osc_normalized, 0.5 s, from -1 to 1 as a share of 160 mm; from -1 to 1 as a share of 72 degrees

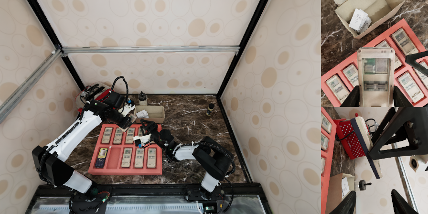R 311 41 203, 69 72 2, 11 -13 99, 56. L 317 128 220, 33 -25 -91, -59 -81 1, 47. Camera -129 -55 885, 64 -1 -77, -1 -100 0

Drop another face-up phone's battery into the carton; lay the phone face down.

[0.288, -0.076, -0.161, 0.195, 0.198, -0.034, -0.19, -0.294, 0.164, -0.273, -0.002, 0.036, 0.194, 0.23]
